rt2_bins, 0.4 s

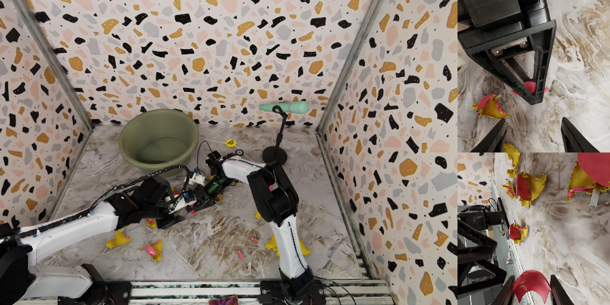R 256 26 76, -47 72 -52, 38 -37 -85, 36. L 232 68 105, 36 -46 -81, -91 -36 -20, 57. Camera -161 -72 876, 65 -4 -76, -2 -100 3

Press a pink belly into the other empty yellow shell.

0 128 128 128 129 128 128 255 128 128 128 128 129 128 99
